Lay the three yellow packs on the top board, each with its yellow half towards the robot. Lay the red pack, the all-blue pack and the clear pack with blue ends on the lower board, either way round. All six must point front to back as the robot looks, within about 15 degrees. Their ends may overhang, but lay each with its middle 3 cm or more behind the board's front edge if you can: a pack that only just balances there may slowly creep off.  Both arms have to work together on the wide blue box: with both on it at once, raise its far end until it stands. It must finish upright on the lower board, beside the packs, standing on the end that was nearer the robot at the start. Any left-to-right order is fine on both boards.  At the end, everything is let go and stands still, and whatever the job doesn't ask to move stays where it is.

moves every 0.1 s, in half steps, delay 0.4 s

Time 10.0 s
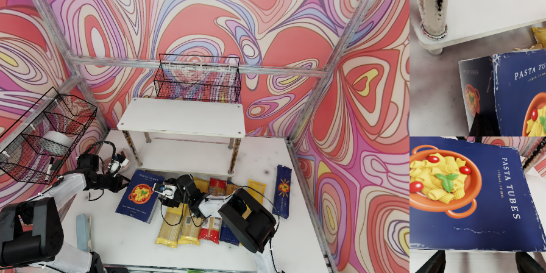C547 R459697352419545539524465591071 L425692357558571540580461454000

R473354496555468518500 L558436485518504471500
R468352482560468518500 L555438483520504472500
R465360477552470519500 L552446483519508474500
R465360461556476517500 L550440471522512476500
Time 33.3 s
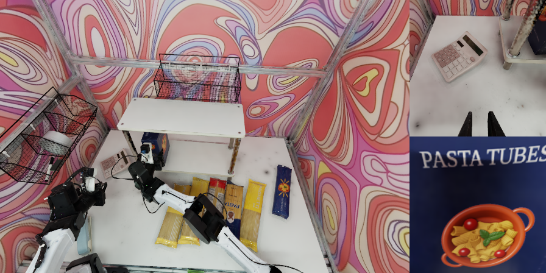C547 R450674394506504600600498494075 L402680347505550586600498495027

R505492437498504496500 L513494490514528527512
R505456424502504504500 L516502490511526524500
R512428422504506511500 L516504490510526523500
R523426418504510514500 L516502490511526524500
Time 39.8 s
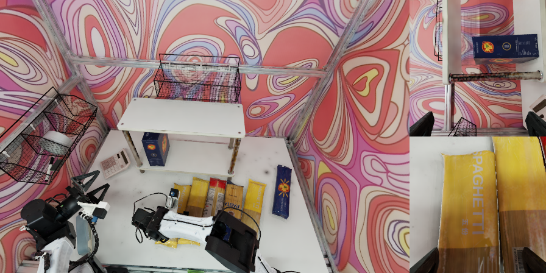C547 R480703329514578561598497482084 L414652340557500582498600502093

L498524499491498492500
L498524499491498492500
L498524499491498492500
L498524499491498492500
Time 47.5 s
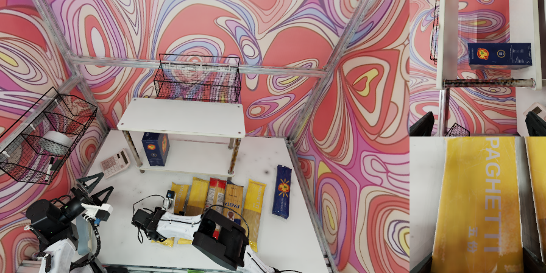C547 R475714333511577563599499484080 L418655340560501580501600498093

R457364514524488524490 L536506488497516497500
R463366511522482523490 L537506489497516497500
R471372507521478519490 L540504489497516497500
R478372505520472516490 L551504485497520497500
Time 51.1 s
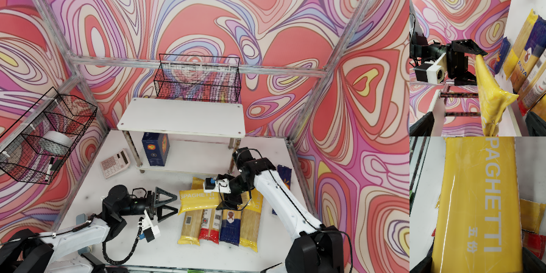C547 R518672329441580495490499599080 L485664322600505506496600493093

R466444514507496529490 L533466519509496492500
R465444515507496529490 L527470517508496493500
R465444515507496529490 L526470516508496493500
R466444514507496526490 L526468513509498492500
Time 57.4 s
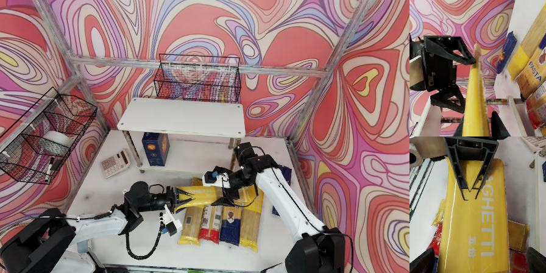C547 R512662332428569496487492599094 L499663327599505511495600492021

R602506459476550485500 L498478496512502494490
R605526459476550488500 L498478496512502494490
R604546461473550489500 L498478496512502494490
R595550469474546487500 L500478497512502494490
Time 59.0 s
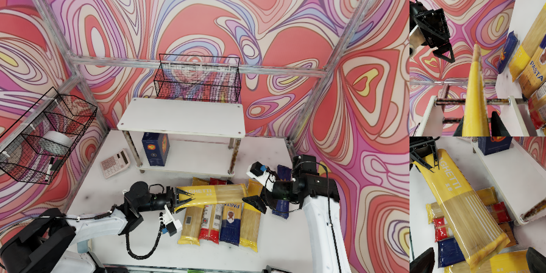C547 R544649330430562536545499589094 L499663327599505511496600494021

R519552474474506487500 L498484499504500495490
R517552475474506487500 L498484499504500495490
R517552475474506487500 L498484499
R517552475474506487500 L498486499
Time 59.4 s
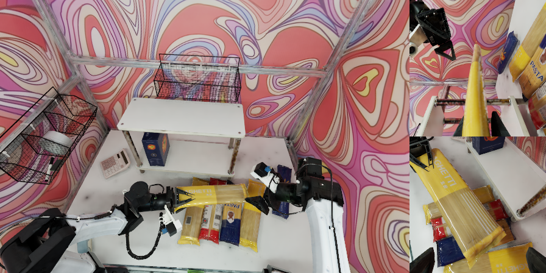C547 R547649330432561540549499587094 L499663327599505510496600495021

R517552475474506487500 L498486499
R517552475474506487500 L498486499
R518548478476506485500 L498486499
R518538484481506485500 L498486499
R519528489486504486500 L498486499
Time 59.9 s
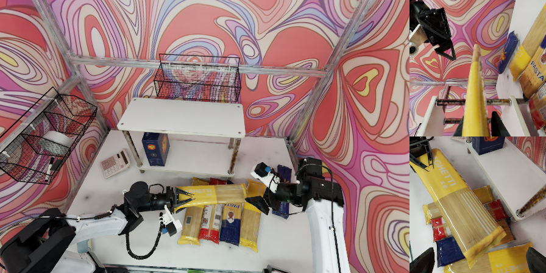C547 R547649330431561539549499587094 L499662327599504511496600495021

R516524493490504487500 L498486499
R515524494490504487500 L498488499
R515522497492504488500 L498492499
R515522497492504488500
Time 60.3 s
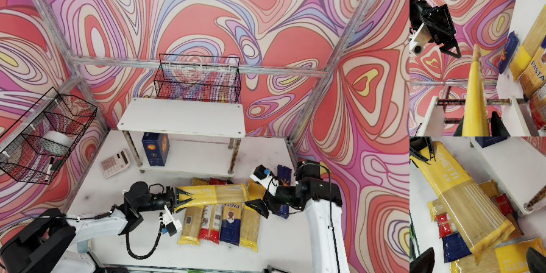C547 R547652328432564536550505586094 L499662327599504511496600495021

R515522497492504488500
R515522497492504488500
R515522497492504488500
R515522497492504488500
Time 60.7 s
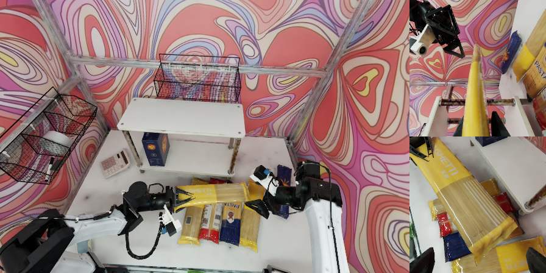C547 R547652327432564536550505586094 L499661327599503510498600497021

R514520496493502489500
R510516498495502491500
R507510498497502495500
R504506498
R503504500
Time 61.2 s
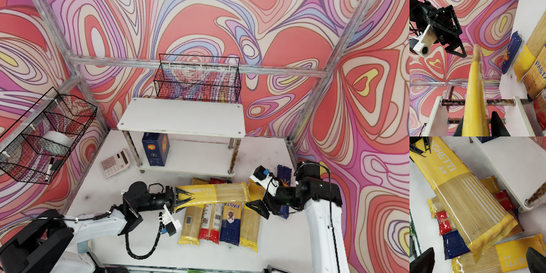C547 R548654327434566535551505586094 L499660327599502510498600497021

hold
hold
R503504497498506496500 L486502499
R503506493498510496500 L471504497
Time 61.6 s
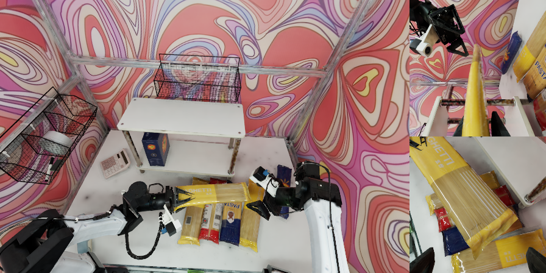C547 R549655327436568535552506585094 L499660327599502510498600496021

R504512485498524493500 L450496483500492500490
R505512481500536490500 L435488476501484498490
R508514478500546487500 L439470461501472496490
R509512482500550487500 L452462458499462494490
R513508497500540490500 L471484482493464499490
R516510500499544492500 L476494488487458503490
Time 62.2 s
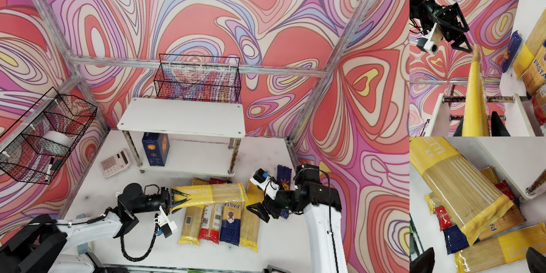C547 R550657324439570537558507581094 L494659325599501512499600498021

R516510500499548489500 L473504499482448506490
R514510501499540492500 L474520510480450509490
R504510508502544491500 L472498516484448507490
R492512517506548492500 L472484529484442510490
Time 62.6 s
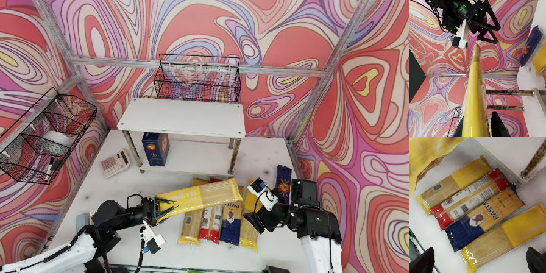C547 R549659318451574547572504569094 L486646314597489521509599507021

R488510518507540495500 L473484537486444511490
R480510535510546498500 L472448534494448508490
R470508550514552499500 L470418537500446503490
R447512550516548500500 L468402536503446503490
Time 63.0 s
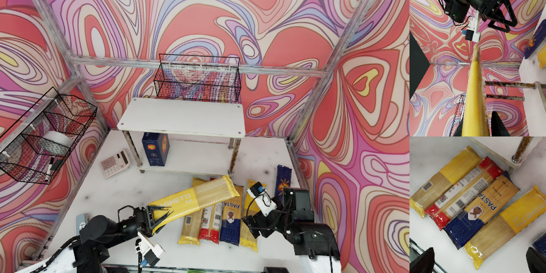C547 R549663315463578550582503557094 L483643308592489537510599504021

R443514557516552503500 L469396529504448501490
R444510563519556505500 L469404529505448504490
R437506565522556508500 L472418529501448508490
R430506561525552510500 L466432532501448511490
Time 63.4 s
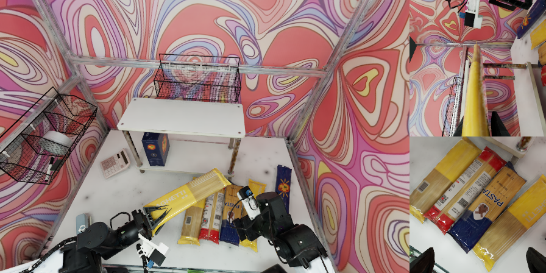C547 R541670314471581551588501548094 L481640309584497555504600500021

R427504559525550510500 L461442535501448514490
R423502556526550513500 L457446537501450514490
R418494557526548516500 L448462545501454514490
R411488559527546517500 L439474553500458513490
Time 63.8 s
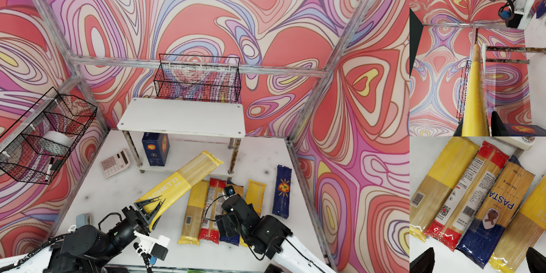C547 R531678317485584552595497532094 L478625310572494570506600503021

R408488557527544517500 L433490557499462514490
R412494552526540516500 L428496560497464516490
R415502547524538515500 L428494557497466513490
R419506545523538513500 L432492556498470512490
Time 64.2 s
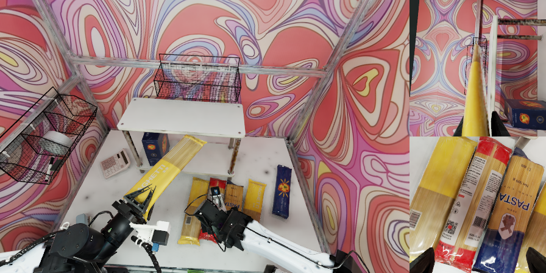C547 R521686321499584554599492514094 L471616315555493583506600504021

R441494537521528512500 L461492535497484510490
R457502534520522511500 L465494534497488510490
R471512533518518509500 L463492539497488507490
R465528536518516507500 L453492549498486506490
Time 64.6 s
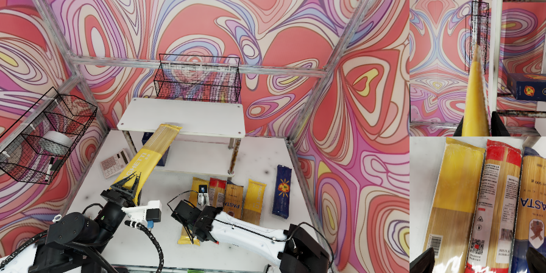C547 R509692326507582557600493497094 L458616325535495593503600504021

R468516533518510507500 L463490537496488505490
R474506533518506507500 L470488540497490503490
R479496532518504509500 L477484548497494500490
R485500529518504507500 L473484558497492500490
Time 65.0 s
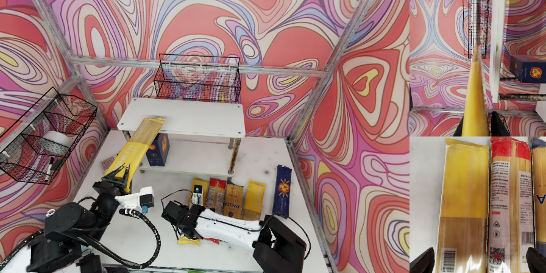C547 R504697328512581557599495487094 L448616331523495597501600504021

R490502522516502503500 L482486573497492500490
R496500520513502500500 L501486581
R498494519513502500500 L516482585500508497490
R498490519511502499500 L525478587502510494490
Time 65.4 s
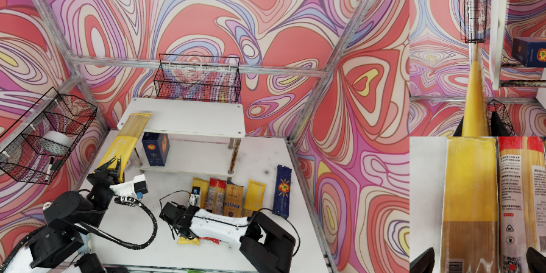C547 R501702330511581558599497485094 L440617339512497599500600503021

R499492517513502497500 L523472586506508492490
R500492516513502497500 L522478574505508494490
R500492516513502497500 L518500566501506498490
R500490516513502497500 L515518558496506502490
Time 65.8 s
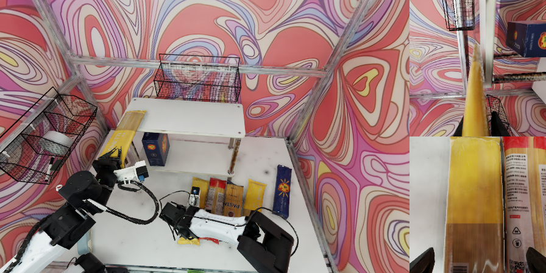C547 R500703330510580559599499484094 L436621352506504600497600496021

R500492516511502496500 L513518544496504502490
R500492516511502496500 L513530544492504504490
R500490516511502496500 L512540543488502506490
R500490516513502497500 L510548544485502506490
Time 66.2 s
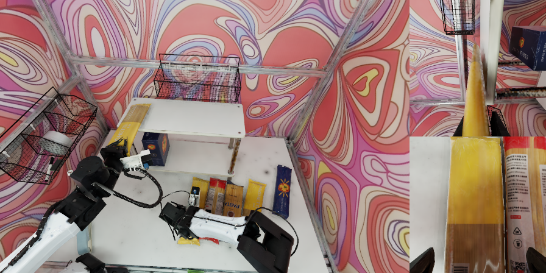C547 R500703331510580559599499484094 L438622362508503600499600497021

R500488516513502497500 L509548546484502507490
R500488516513502497500 L509548546481502508490
R500488516513502497500 L509550546481500508490
R500490516513502497500 L507552542480500509490
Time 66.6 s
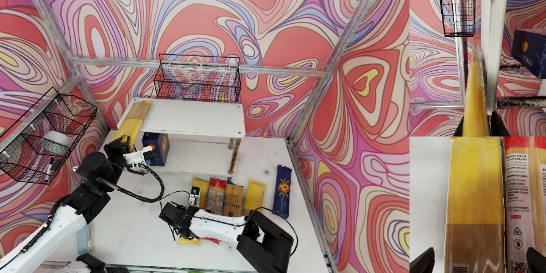C547 R500703331510580559599499484094 L438623367509502600500600498021

R500490516513502497500 L508554538480500509490
R500490513510502498500 L505554532480500509490
R500492510508502499500 L506556533480500509490
R500494510507502498500 L505556535478500508490
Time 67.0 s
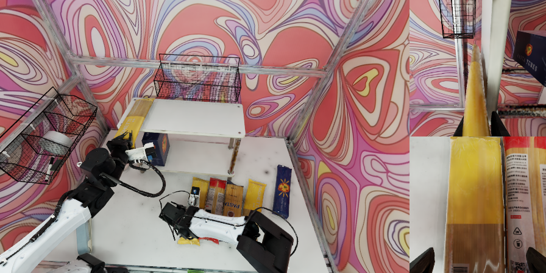C547 R500703331510580559599499484094 L439623371510501600501600499021

R500492510508502499500 L507558536477500510490
R500492510508502499500 L505558532477500510490
R500492510508502499500 L504558527477500510490
R500492510507502498500 L504558521477500510490
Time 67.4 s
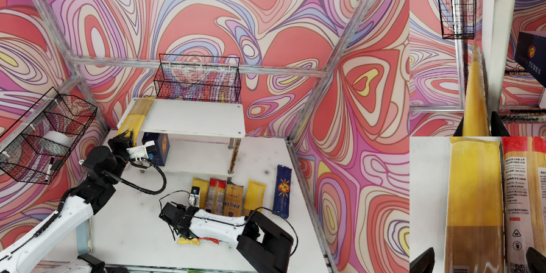C547 R500703331511579560599499484094 L439623373510501600501600499021

R500494510507502498500 L504558521477500510490
R498494509507502498500 L504558521477500510490
R498494509506502499500 L504558521477500510490
R498494509506502499500 L504558521477500510490
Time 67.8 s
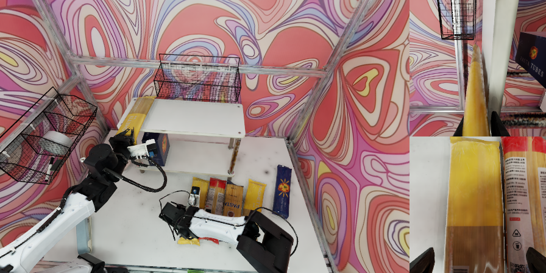C547 R500703331511579560599499484094 L439623375510501600501600499021

R497494507 L504558521477500510490
R497494507 L505558517477500510490
R497494507 L502556510478500508490
R497494507 L502556504480500509490
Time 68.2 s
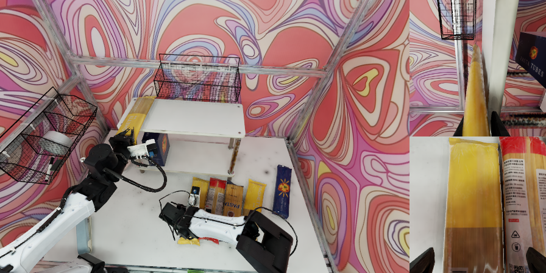C547 R500703332511578561599498484094 L439623375510501600501600499021

R497494507 L502556504480500509490
R497492507 L502556504480500509490
R495492506 L502556504480500509490
R493492505 L502556504480500509490
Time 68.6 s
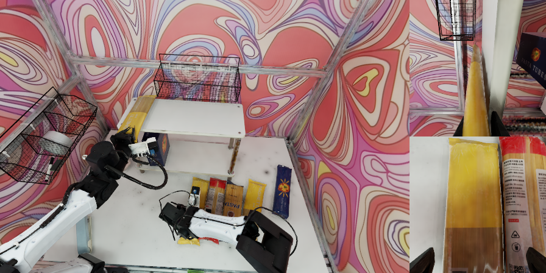C547 R500703332512578561599498483094 L440623377510501600501600499021

R493494505 L502556504480500509490
R492494504 L502556504480500509490
R492494504 L500554503480500509490
R493494502 L500554503480500509490
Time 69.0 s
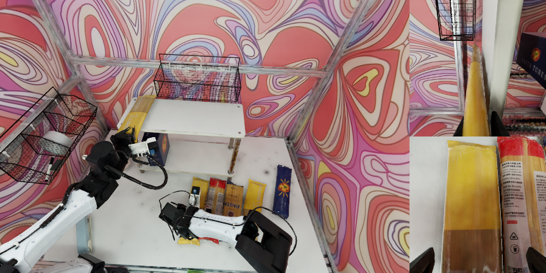C547 R501703332513577562598497483094 L440623377510501600501600499021

R493494502 L500554503480500509490
R492494504 L502554501480500509490
R492494504 L502554501480500509490
R492494504 L502554501480500509490
R492494504 L502554501480500509490
R492492504 L502554501480500509490
R487506516502498507500 L500546500482500506540
R483520527504500511500 L500538500485500506540
R486538530502500510500 L500518497493500502540
R491552527499498507500 L499470492511500493535
R497556513495494503500 L497452475518500491529
R502556501492494501500 L494432459526500487512
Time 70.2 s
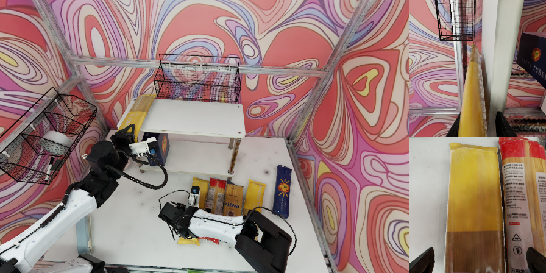C547 R500703333512577563598500482094 L440625377510503599500600497045

R491542495492492504500 L491436431524500489500
R485536493492492504500 L486446406522498489500
R486530491490492502500 L488458403519498489500
R472526493492492507500 L484472405515496491500
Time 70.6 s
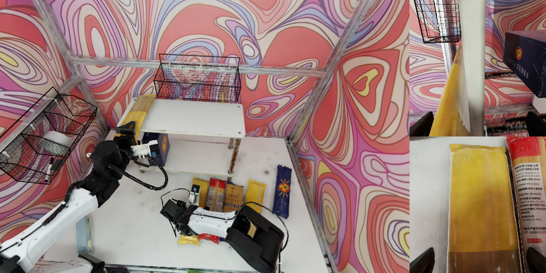C547 R499709338510576565598503481094 L440628377510509599498600492093

R457522496493492512500 L482488408509494495500
R448518497493492515500 L482496414507494495500
R439512499494492521500 L481492425508494496500
R424506498493490525500 L479490440509492495500
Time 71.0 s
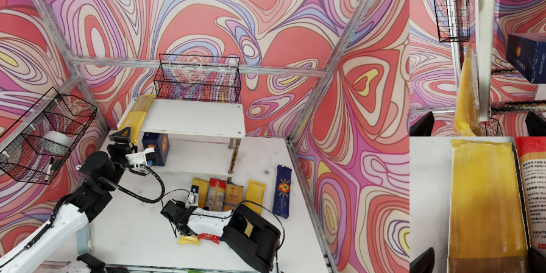C547 R498711339510575565598503482094 L440625366512504599499600496093

R432504499494490523500 L480488461508492493500
R443502495495490522500 L483484476508494493500
R472506490494490513500 L484478487509494492500
R489510488493490505500 L489474488512496492500
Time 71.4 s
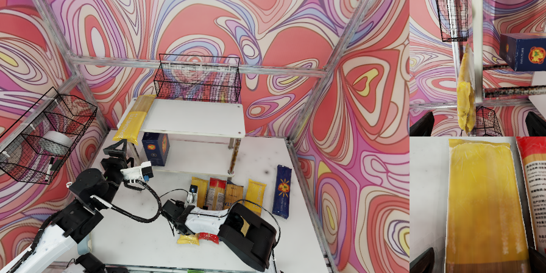C547 R497712340511575566598501481094 L439627354513505599498600495093

R499510486493490502500 L489470488513496490500
R505516484490490500500 L489468488514496489500
R508518481490492500500 L489468488514496489500
R509516482488492498500 L489468488514496489500
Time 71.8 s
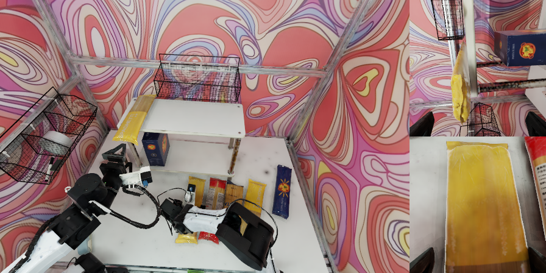C547 R495711341510575566598503482094 L439629351512508599496600493093

R511516480490492497500 L489468488514496489500
R509514482490492497500 L489468488514496489500
R508516481488492498500 L492468491513496490500
R510520478485492496500 L495472493512498492500
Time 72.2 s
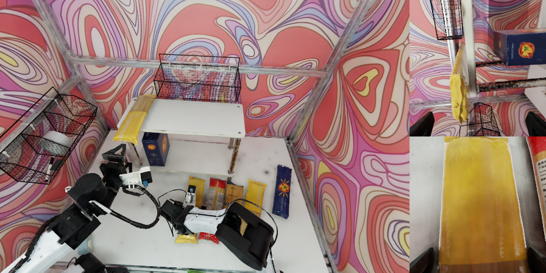C547 R496713340510575565599501483094 L439629351511508599496600493093

R512522476485492496500 L498480499509500492500
R512522476485492496500 L498484499508500493500
R512522476485492496500 L498486499507500495500
R512522476485492496500 L500486500507500495500
